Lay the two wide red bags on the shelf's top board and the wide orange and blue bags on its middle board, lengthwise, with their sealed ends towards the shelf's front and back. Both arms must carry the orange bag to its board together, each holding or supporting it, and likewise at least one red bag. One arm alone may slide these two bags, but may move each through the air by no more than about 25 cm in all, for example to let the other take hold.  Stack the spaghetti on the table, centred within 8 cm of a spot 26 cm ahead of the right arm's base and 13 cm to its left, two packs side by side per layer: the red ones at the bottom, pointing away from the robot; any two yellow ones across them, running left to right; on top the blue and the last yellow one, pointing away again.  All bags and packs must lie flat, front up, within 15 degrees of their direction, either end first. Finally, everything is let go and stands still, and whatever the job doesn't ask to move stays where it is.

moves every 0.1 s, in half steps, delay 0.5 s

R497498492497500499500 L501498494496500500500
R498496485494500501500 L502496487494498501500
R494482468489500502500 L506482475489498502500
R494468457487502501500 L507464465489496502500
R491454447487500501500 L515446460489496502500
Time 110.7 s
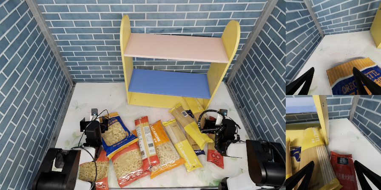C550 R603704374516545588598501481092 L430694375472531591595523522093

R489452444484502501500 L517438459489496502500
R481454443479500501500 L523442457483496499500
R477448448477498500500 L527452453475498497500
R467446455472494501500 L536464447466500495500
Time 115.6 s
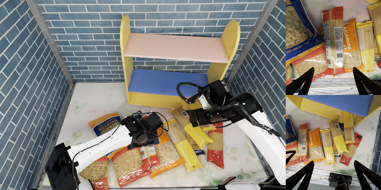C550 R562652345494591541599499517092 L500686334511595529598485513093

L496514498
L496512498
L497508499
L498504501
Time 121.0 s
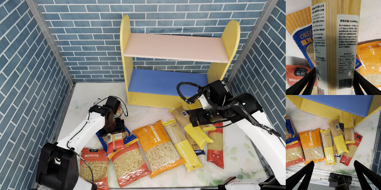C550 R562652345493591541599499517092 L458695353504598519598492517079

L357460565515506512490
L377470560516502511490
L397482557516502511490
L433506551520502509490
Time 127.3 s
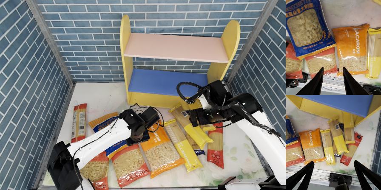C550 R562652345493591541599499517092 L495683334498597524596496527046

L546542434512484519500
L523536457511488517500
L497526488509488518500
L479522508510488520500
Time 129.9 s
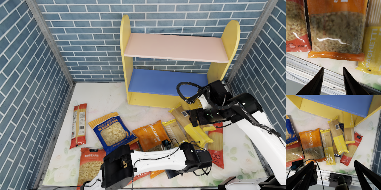C550 R562652345493591541599499517092 L530704308488598518592504539046

L515500486493508485500
L513494487494506487500
L511490488494506490500
L509490488494504490500
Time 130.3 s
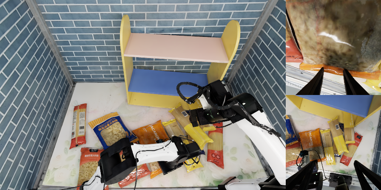C550 R562652345493591541599499517092 L527714311493600504592505540045

L509490488495504492500
L509490488495504492500
L506488491497504492500
L505488492497504492500
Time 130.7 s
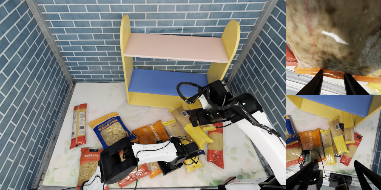C550 R562652345493591541599499517092 L528716311495600502592504539045

L504490495499502494500
L505494497
hold
hold
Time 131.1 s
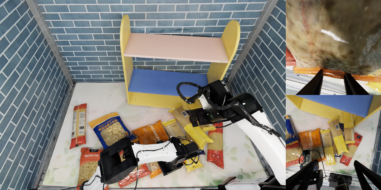C550 R562652345493591541599499517092 L528716310496600501592503538045

hold
L501508502
L504514502
L504520502
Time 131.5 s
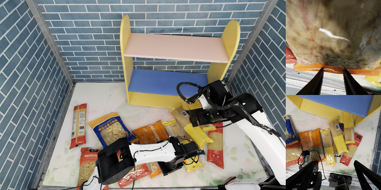C550 R562652345493591541599499517092 L529714309500600500593500537045

L501524502
L498526501
L496530500
L496534500
L494532499
L494534499
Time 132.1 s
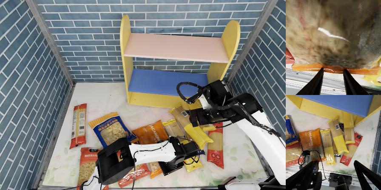C550 R562652345493591541599499517092 L530714309501600500593499537045

L494538499
L494536499
L492540498500500507500
L489540497498500508500
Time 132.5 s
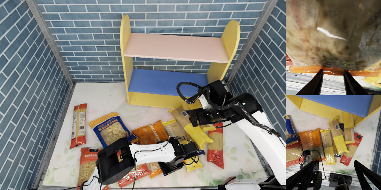C550 R562652345493591541599499517092 L530715309502600500593498537045

L487538498498500508500
L491532501498500508500
L493528500500500507500
L494528499500500507500
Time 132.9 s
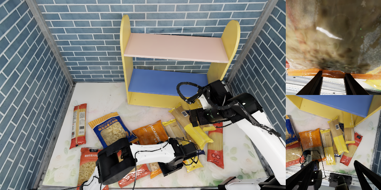C550 R562652345493591541599499517092 L530717309502600501593498537045

L493526500500500507500
L491526501498500508500
L491524501500500507500
L500500500500500500500
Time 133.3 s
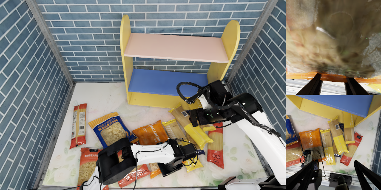C550 R562652345493591541599499517092 L529718309502600500593498537045

hold
L500498500
L500496500
L500496500
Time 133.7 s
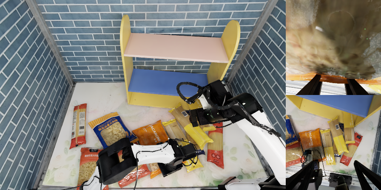C550 R562652345493591541599499517092 L529719309502600500593498537045

L500496500
L497492502499500503500
L493488504
L488484515500502504500
L486480527500504504500
L479478550502508503500
L476478567501512502500
L462482587507516503500
L454484601511522503500
R494500501501506506500 L449484612524528504500
R489502505501510513500 L445482616535534507500
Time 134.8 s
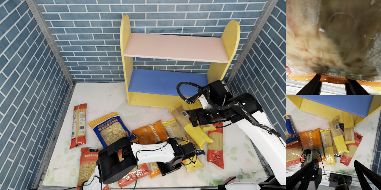C550 R562652345493591541599499517092 L528718310500600500594500535045

R472506512504526533500 L449478614544540506500
R458510519507538552500 L457470616552542503500
R446514524509552572500 L461468616554544500500
R442510531512564584500 L467464614554546497500
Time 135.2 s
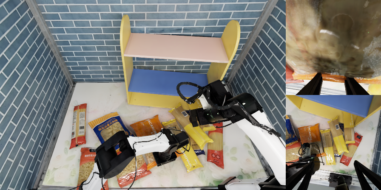C550 R562652345493591541599499517092 L523718322499600499596501529045

R441508534512568591500 L470462611553540495500
R441504537513568593500 L472460607552534493500
R438502536511566594500 L481460594552524493500
R438498536512566596500 L489458585551516492500
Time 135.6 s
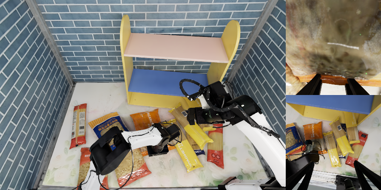C550 R559654346486589544599512506092 L514719334497599511599502512045

R437496535515564597500 L498460569551510492500
R444494535517566595500 L502460560549504491500
R454494536517568593500 L503464557542502493500
R461492536520570589500 L505468553535500495500
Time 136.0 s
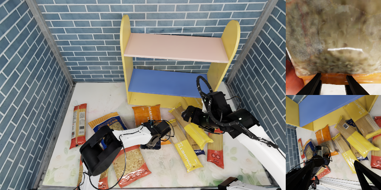C550 R553660348472579554584547475092 L507718345501596528600501493045

R463502528515562578500 L509470556528498496500
R465508519513552567500 L507474557523496495500
R473506517510540550500 L509474556520496495500
R481508514509530537500 L510476555519496493500
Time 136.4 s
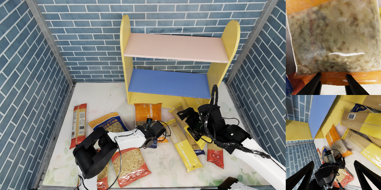C550 R546666350462564566549575455092 L505718349505591541599501486045

R492500514508520524500 L513476551519496493500
R497494511507514515500 L513476548519496493500
R501492509506510510500 L514474545517496494500
R499496506506506506500 L514476545517496494500
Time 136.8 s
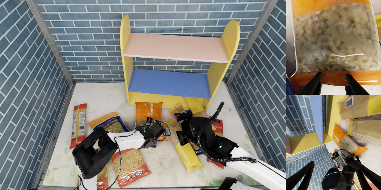C550 R539672351462551577511585449092 L505718352505588546599502484045

R499500503504504502500 L513476544517496494500
L513476544517496494500
R501504502 L513476544517496494500
R501504502 L513476544517496494500
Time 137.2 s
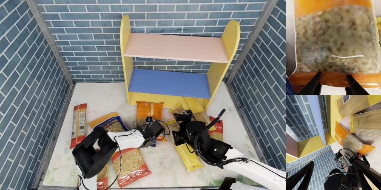C550 R537673352464546581497587450092 L504718353505588547599502484045

L513476544517496494500
L513476544517496494500
L513476544517496494500
L513476544517496494500
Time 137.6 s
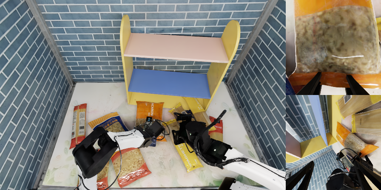C550 R537672352465544583495587452092 L504718353505588547599502484045

R497506499 L514472545517496494500
R496508500 L514468545517496494500
R492516503 L514458550517496494500
R489520505 L515450554517496494500
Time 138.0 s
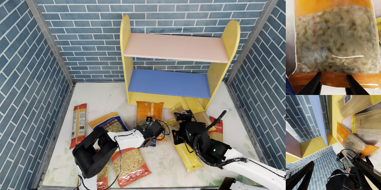C550 R537672353465543583494588452092 L504718353505588547599503484045

R484524505503500501500 L517434558518496491500
R481526507 L518420559520496490500
R482524509505500504500 L524402561519496488500
R481522512506500506500 L527388566519494486500
R480520513508502505500 L527374570517494485500
R477518512508502505500 L526366573517494485500
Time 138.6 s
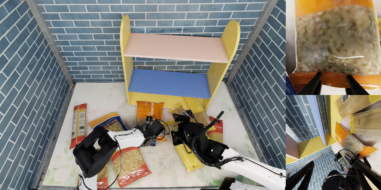C550 R536675353466544583496587451092 L504718354503589546599504484045

R477516512508502505500 L524366577512492485500
R480516513506502506500 L511382559501492490500
R483514511506502506500 L499418529486498500500
R483514511505500504500 L495444510477500505500
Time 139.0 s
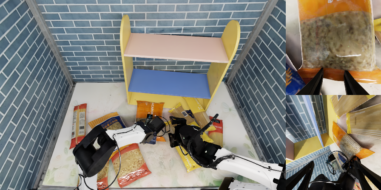C550 R534682353466545583497587451092 L503713354501591541598507483045

R486508508505500504500 L491466501478502506500
R490504506505500504500 L493470497483502503500
R493498504 L493476497491500501500
R497496502 L497478499
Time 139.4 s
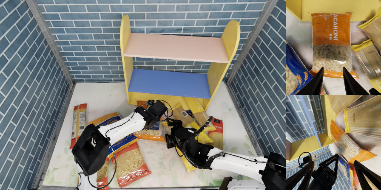C550 R530687354466543583497588453092 L508695365506589546599500487045

R498496504 L500480504
L503480508
L505478511504500495500
L506478513506500494500
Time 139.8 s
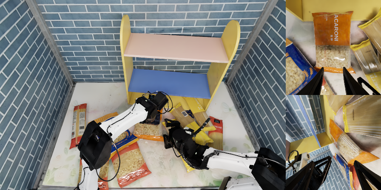C550 R528690355465542584496589454092 L507691366503593536599502486045

L506480513504500495500
L504486510
L503490505
hold
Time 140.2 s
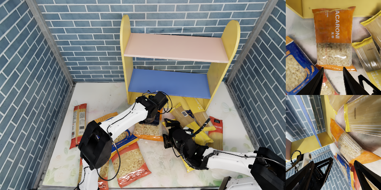C550 R528689356465541584495589455092 L506691365502594533599503486045

hold
hold
R510496494499500498500 L490506504497502499492
R520494487497500495500 L483510511497502499492
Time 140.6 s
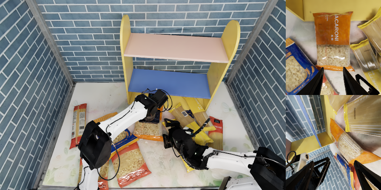C550 R528689356465541584495589455092 L507688367504594535599501487045

R541486472493500493500 L455522523493504500484
R562478459492498491500 L437534532488508500484
R568466458494500494500 L415544541485506502484
R561462462498498497500 L406546549485506502484
R544480473495498496500 L418554546488504500487
